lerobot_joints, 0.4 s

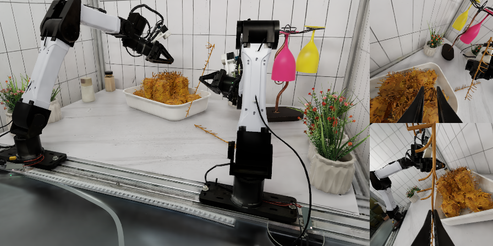R joints 9 124 57 80 -67 49, 425 -79 166, 23 97 7, 80 -15 -59, 3. L joints -9 122 108 -26 42 8, 535 93 207, 42 -77 -49, -73 -60 32, 20. Camera -503 -342 385, 87 31 -37, 34 -94 -1
{"right_j1.pos": 8.5, "right_j2.pos": 123.6, "right_j3.pos": 57.0, "right_j4.pos": 80.0, "right_j5.pos": -66.6, "right_j6.pos": 49.2, "right_grip.pos": 4, "left_j1.pos": -9.5, "left_j2.pos": 122.4, "left_j3.pos": 108.1, "left_j4.pos": -26.0, "left_j5.pos": 42.5, "left_j6.pos": 8.1, "left_grip.pos": 22}

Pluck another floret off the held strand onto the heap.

{"right_j1.pos": 8.1, "right_j2.pos": 123.5, "right_j3.pos": 57.1, "right_j4.pos": 79.9, "right_j5.pos": -66.6, "right_j6.pos": 49.2, "right_grip.pos": 0, "left_j1.pos": -5.1, "left_j2.pos": 124.8, "left_j3.pos": 109.0, "left_j4.pos": -26.2, "left_j5.pos": 41.9, "left_j6.pos": 9.5, "left_grip.pos": 45}
